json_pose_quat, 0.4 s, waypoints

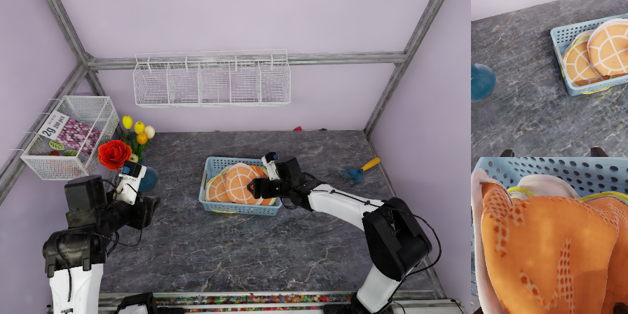R 394 -38 112, 50 54 -67, 35 -84 -41, 79. L 238 276 312, 73 -28 -62, -35 -94 1, 52. Camera -101 49 892, 63 0 -78, -2 -100 -1
{"right": {"position": [0.394, -0.038, 0.112], "rotation": [0.263, -0.908, -0.105, -0.308], "gripper": 0.079}, "left": {"position": [0.238, 0.276, 0.312], "rotation": [0.081, 0.886, -0.156, 0.429], "gripper": 0.052}}

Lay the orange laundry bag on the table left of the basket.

{"right": {"gripper": 0.062}}
